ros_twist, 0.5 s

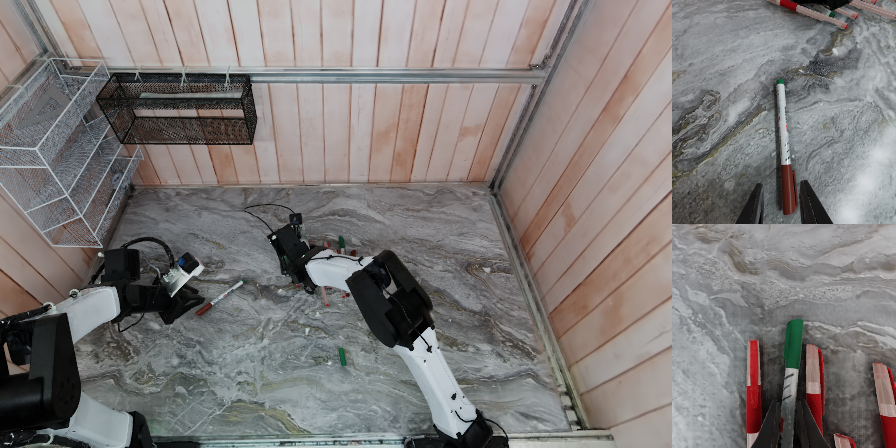R 480 22 15, 70 7 -71, 11 -99 1, 12. L 329 258 61, 44 -54 -72, -76 -64 2, 26. Camera -129 -61 878, 64 -1 -77, -2 -100 0

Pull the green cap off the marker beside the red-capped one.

right_twist: {linear: {x: 0.000, y: 0.001, z: 0.001}, angular: {x: 0.00, y: 0.01, z: -0.01}}
right_gripper: {position: 0.012}
left_twist: {linear: {x: 0.000, y: 0.000, z: 0.000}, angular: {x: 0.00, y: 0.00, z: 0.00}}
left_gripper: {position: 0.027}
